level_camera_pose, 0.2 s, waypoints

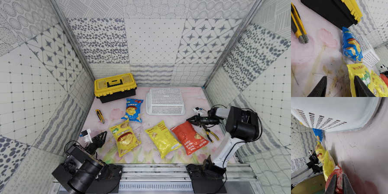R 333 743 363, -89 42 20, 41 91 -9, 8. L -292 726 256, 37 22 90, 68 -73 -10, 48. Camera 799, 0 78 63, 100 0 0
R583686341411542520541591491008 L427681314537522590568427490048

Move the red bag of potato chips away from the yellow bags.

R583672341412541522540591491005 L427681314537522590568427490049
